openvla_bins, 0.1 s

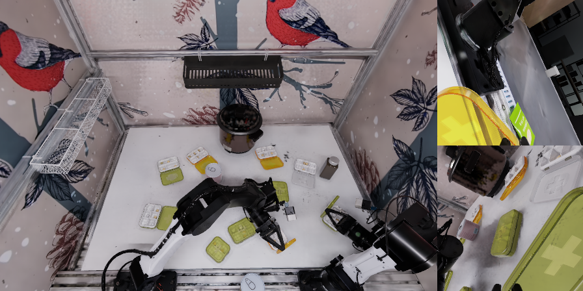R 408 246 828, -56 -49 67, 55 39 74, 7. L 210 340 755, 54 74 -40, -37 -22 -90, 5. Camera 872, -1 -65 -76

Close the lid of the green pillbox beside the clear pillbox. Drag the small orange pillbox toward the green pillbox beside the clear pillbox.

128 128 128 127 128 127 5 128 128 128 128 128 127 7
